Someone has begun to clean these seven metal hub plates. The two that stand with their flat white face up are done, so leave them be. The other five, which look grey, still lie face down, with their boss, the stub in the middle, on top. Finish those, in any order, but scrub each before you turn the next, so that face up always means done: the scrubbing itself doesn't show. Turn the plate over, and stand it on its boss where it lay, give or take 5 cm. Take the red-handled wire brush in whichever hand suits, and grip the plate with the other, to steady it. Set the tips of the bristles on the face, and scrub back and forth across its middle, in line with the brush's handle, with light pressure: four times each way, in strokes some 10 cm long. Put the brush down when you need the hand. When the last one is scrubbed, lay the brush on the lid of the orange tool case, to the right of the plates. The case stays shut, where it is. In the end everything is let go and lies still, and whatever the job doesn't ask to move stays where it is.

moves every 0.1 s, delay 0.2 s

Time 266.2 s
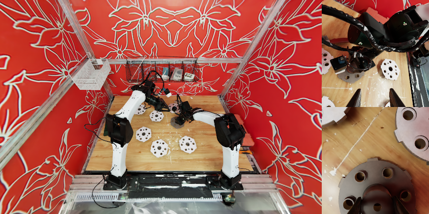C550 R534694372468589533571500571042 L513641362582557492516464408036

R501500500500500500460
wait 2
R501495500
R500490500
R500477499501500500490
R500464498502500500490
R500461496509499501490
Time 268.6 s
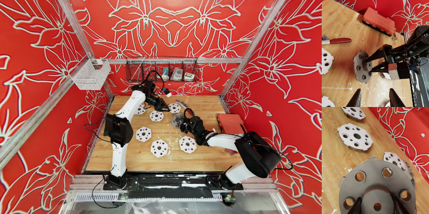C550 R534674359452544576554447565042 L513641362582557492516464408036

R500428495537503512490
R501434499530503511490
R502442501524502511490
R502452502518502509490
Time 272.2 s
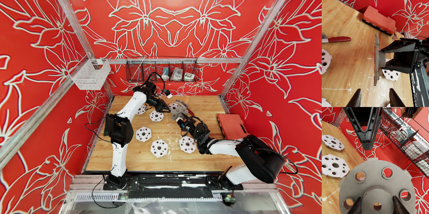C550 R533653357451505587562432538042 L515645361582557491516462409036

L509499503505499499500
L507496503505499499500
L508497503504499500500
L508499501503499500500
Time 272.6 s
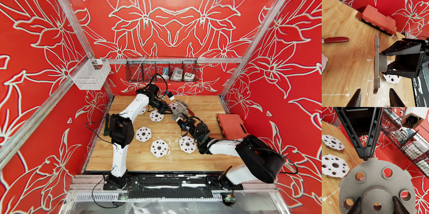C550 R533653357451505587562432538042 L518648361582556491515463408036

L509500501
L506500501
L504497501
L502497502
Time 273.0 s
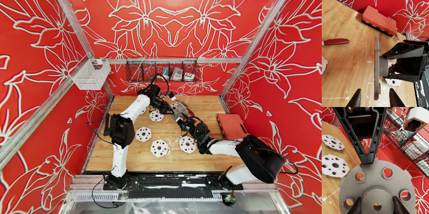C550 R533653357451505587562432538042 L521648361582556492515464408036

L501497501
L501497501
L501497501
L501497500
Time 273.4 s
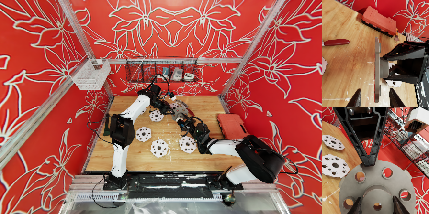C550 R533653357451505587562432538042 L521648361583556492516464408036

L500497500
L500498499
hold
hold
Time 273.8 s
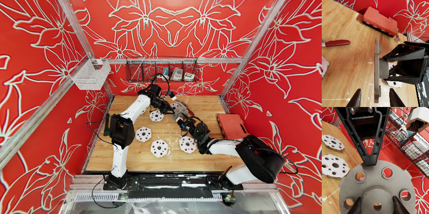C550 R533653357451505587562432538042 L521648361582556493516465408036

hold
hold
L500501500500501500464
L500501500500501500464
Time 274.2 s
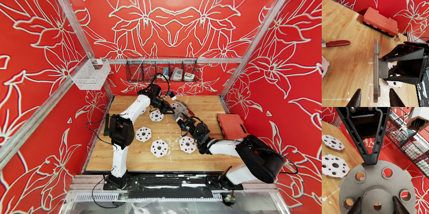C550 R533653357451505587562432538042 L521648361582556494516466407036

L500501500500500500486
hold
hold
hold
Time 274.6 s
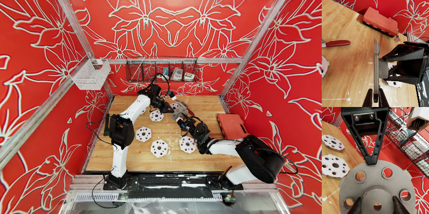C550 R533653357451505587562432538042 L521648361582556494516466408006

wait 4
R500500500501500500521
R499500500501500500521
R499499500501500500519
R500505500 L501495500
R500505500 L502495500
R500505500 L502495500
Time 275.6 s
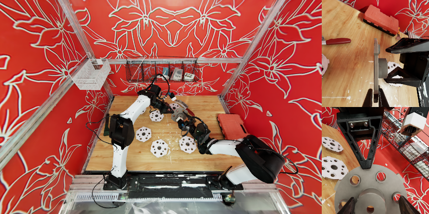C550 R533652357451503587563432537062 L521649361582558494517465408006

R500503496 L502495500
R501502491 L502495500
R504499482497500499500 L496493501503502499496
R507499475496501499500 L490492502505503500496
R513512483489501499500 L476488503511504501496
R517527495482502498500 L464485504516505503496
R515537503481502497500 L465486504514504503496
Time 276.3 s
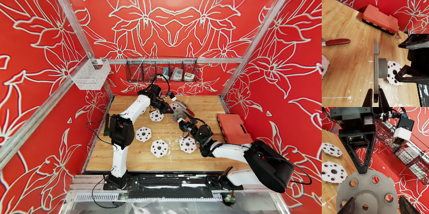C550 R533646352450498587565432535062 L520649361581558493515468406006

R517546512477502497495 L461482502517505503496
R518547519476500500495 L461480499518506504496
R517544521476500501500 L464480498518506504496
R515543525476499502500 L465482498517506504496
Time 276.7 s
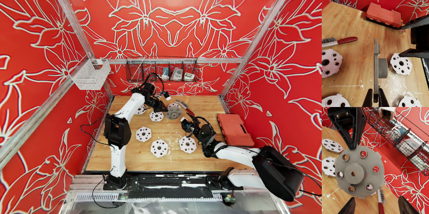C550 R539649353454507588567438540059 L510647363579561498512482402006

R512541525477498504500 L467486499517507504496
R513542527477498505500 L468489499517507505496
R516543529477499506500 L474493498517507505496
R515542528477499506500 L478494498518506505496
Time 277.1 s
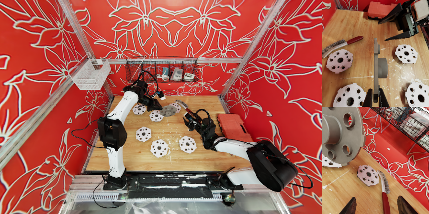C550 R546657363456520588571448547058 L500643364577563505506500400006

R514540528478499507500 L482496497518506505496
R508533516482498505500 L488497499513504504496
R508534516482498506500 L489498503514504504496
R511536519481499507500 L488500505515504504496
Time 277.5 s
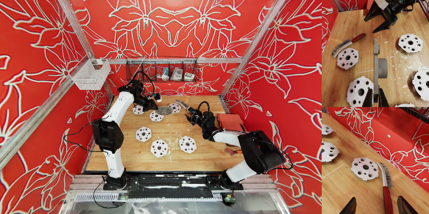C550 R552664374458530586576459551058 L494641364575566510499516401006

R515539527480500508500 L486501504517504505496
R513534518482500506500 L488499504513502504496
R511534516482500506500 L492498505515503504496
R510535518482499507500 L495500505516503504496
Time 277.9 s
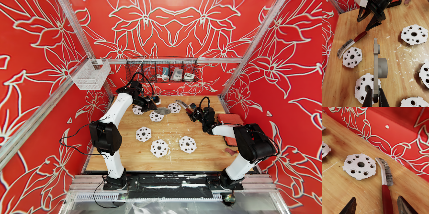C550 R557669383457535583579470553058 L491643364573567514493528404006

R514538526481500508500 L496504505518504505496
R512536516483500507500 L497502505514502503496
R513537514482501507500 L504503507516503504496
R512537516481500508500 L511506507519503505496
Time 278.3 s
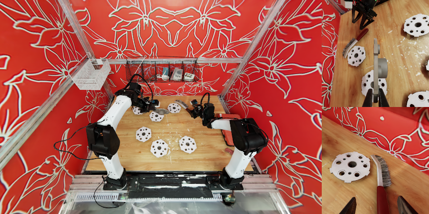C550 R561674392457540581582479554058 L489644364570568520488539409006

R512537520481500509500 L514508505519504505496
R512536515482501508500 L518511507523504506496
R511535507483501507500 L520511512527504506496
R504531499485499505500 L526514513528503507496
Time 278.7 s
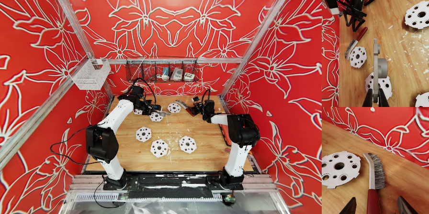C550 R565678401456543579584489553058 L493649363568569525480550416006

R500527495487498504500 L531514515528503507496
R499524492489498503500 L528508517525501505496
R500523492490498502500 L528506519524500504496
R500522493491498502500 L529506520523498503496
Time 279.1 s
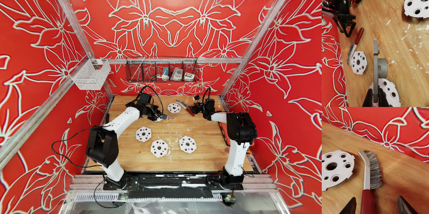C550 R567680404456546577585494552058 L502658361565569531468562428006

R500522493491498502500 L533511519523498503496
R501520493492499502500 L526510518518497502496
R500513495494499501500 L526516518517497503496
R500506497497500501500 L526520519517497503496
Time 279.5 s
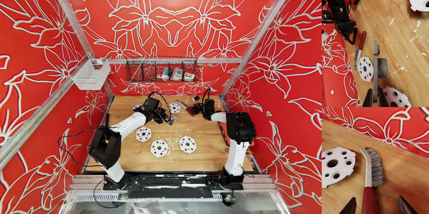C550 R567684403455549574585498553058 L513661361564565540462572442006

L530523519518497504496
L523517517515496503496
L519516517514496501496
L514513518514495500496
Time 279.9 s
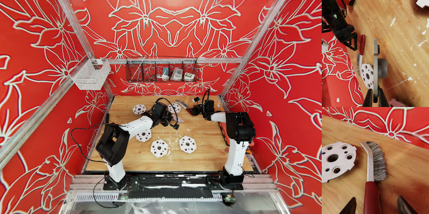C550 R567686402454552572584501553058 L522669362562564545457576452006

L513514520513495500496
L508516518511495500496
L505515515508495499496
L501511514507495498496
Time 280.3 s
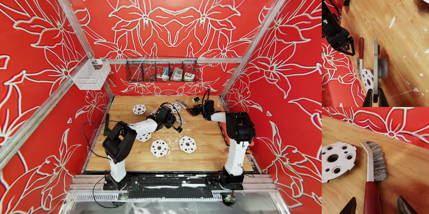C550 R567686402454552572585501553058 L527674363561562549454578458006

L500508515507495497496
L500505514507495497496
L500506514506495497496
L500507513505495498496
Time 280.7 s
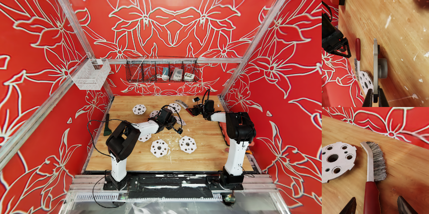C550 R567686402454552572585501553058 L528679363561562550453579459006

L500508513505495498496
L499509512505495498496
L499507512505495498496
L499505511504495498496
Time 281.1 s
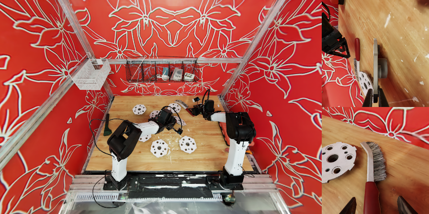C550 R567686402454552572585501553058 L528680363561561551454579460006

L498504511504495499496
L498504510504495499496
L498504510503495499496
L498504510503495499496
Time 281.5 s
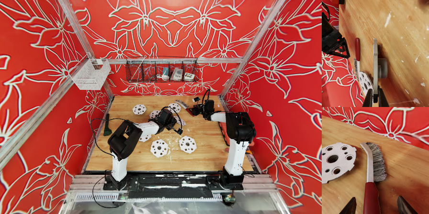C550 R567686402454551572585501553058 L528681364562560551455580461006

L498504509503496499496
L498503506502497499496
L498502504
L498501502
